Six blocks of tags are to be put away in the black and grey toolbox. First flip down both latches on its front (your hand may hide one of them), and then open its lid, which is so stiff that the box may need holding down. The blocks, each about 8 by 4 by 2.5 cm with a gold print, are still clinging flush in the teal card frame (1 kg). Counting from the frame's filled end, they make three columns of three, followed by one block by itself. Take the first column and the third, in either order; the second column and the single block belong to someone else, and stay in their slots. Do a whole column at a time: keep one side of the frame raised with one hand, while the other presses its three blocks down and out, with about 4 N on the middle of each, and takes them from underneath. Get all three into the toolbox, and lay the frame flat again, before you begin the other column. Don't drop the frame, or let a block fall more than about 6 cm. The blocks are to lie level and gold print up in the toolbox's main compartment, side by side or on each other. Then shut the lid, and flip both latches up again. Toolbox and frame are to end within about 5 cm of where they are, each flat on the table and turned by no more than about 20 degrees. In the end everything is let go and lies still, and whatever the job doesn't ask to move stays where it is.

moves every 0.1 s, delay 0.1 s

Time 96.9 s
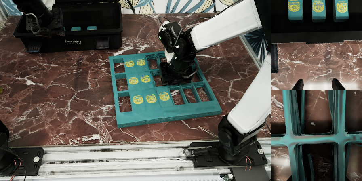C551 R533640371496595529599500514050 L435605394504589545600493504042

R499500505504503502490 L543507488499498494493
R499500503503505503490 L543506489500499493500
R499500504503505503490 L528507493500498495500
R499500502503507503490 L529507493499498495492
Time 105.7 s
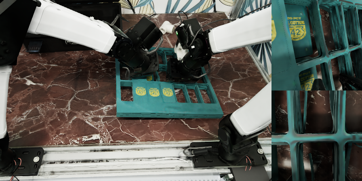C551 R535636371482593533598517508050 L515629374540582542591461490000

R494494500499506511490 L492486495497499506500
R494494500499506511490 L495471497497499506500
R494494500499506511490 L496470498498499505500
R494494500499506511490 L501467487
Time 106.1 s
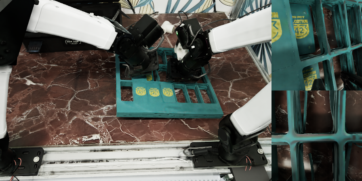C551 R535636371481593533598517508050 L514627374535585539593465491000

R494494500499506511490 L503467473
R494494500499506511490 L505466467
R494494500499506510490 L506465462502500496500
R494494500499506510490 L503470462502498496500
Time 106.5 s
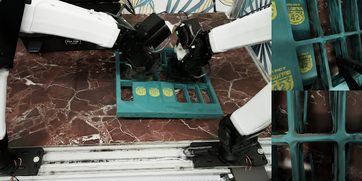C551 R535636371481593533598517508050 L515624366533587537594469490000

R494494500499506510490 L500479459502497497500
R494494500499506510490 L500483469501497497500
R494494500499506510490 L498493481501497497500
R494494500499506510490 L496500493502496496500
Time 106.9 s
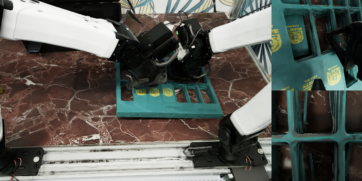C551 R535636371481593533598517508050 L517622353533587537594469489000

R494494500499506510490 L495504499502497495500
R494494500499506510490 L498505502503497494500
R494494500499506510490 L500505501503498494500
R494494500499506510490 L498510500502498496500
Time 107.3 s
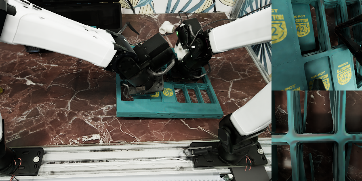C551 R535636371481593533598517508050 L514627351532587538595469490000

R493494500499506511490 L498513499502499496500
R493494500499505511490 L494519497
R493493500499505511490 L492517496
R491493500499504511490 L490514495499499503500
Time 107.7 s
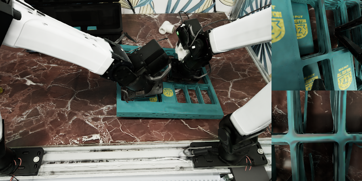C551 R536636370482593533598517506050 L516629352538583541592462490000

R489492500500503510490 L489512494498500505500
R489492501500503510490 L488513493497500506500
R489492500500503510490 L491499495497500506500
R489492501500503510490 L494484498497500506500
R489492501500503510490 L498470500498500505500
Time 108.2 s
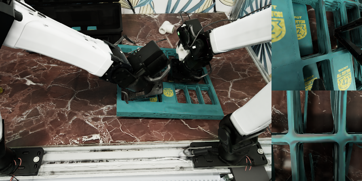C551 R536636370482593533598517505050 L516629353539582542592461490000

R489492501500503510490 L496459503498497506500
R489493500500503510490 L497452506499495503500
R490494499499503509490 L496450507500493502500
R490495499499503508490 L494459506500494501500
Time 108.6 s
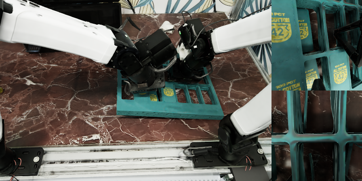C551 R537636370481592533598519505050 L515624352532586539595469492000

R490496499499502507490 L491463507500493501500
R491498500499501505490 L490466508501492501500
R492499499499500504490 L492465509501492500500
R494500499499499503490 L493467509502492499500
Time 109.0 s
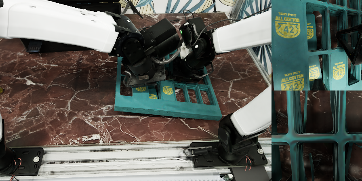C551 R536635371478592534597523502050 L513617353524589538597475498000

R495500499499499503490 L494470509502493499500
R495500499499499503490 L494473509502493499500
R494500499499499503490 L495473509502494498500
R495500499499499503490 L496474510502494498500
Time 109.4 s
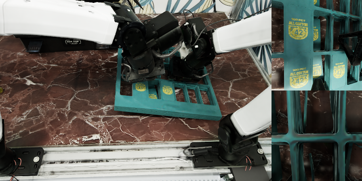C551 R536635371478592534597523501050 L511613354519590539597478503000

R495500499 L496476509502494498500
R495500499 L499478508502495497500
R495500499 L501481507502497497500
R495500499 L501484506502498497500
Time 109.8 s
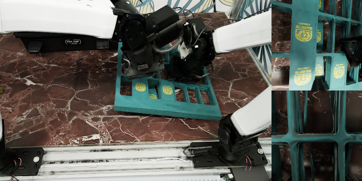C551 R536635371478592534597523501050 L509611355517590539598479507000

R495500499 L502484506503498496500
R495500499 L503484507503498496500
R495500499 L504484507503498496500
R495500499 L504484506503498496500
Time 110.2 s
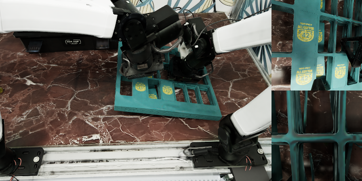C551 R536635371478592534597523501050 L509611355516591539598480507000

R495500499 L503487504502499497500
R496500499 L500493501
R496500499 L500495500
R495500499 L500495500
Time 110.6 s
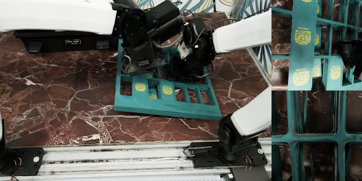C551 R536635371478592534597523501050 L510608356517589541597477508000

R495500499 L500495500
R495500499 L500495500
R496500499 L500496500
R495500499 L500498500
R495500499
R495500499
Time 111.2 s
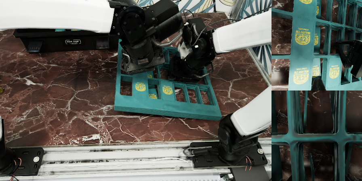C551 R536635371478592534597523501050 L509607356518589542597476508000

R496500499
R496500499 L486504497500500503516
R495500499 L471506495501500505516
R495500499 L457509493501501508512
R495500499 L464508494501501507500
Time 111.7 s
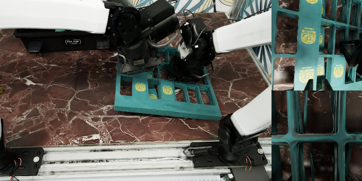C551 R536635371478592534597523501050 L505607355516589542597478509015

R496500499 L466509495501502508516
R496500499 L463513493500502509516
R496500499 L455517490500502511508
R495500499 L464513492500502509500
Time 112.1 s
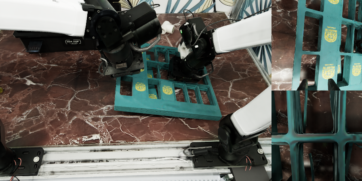C551 R536635371478592534597523501050 L495607353512590542598482509030

R495500499 L464511492500502509516
R495500499 L462512492500502510516
R495500499 L453516490499502512508
R496500499 L462513492499502511500
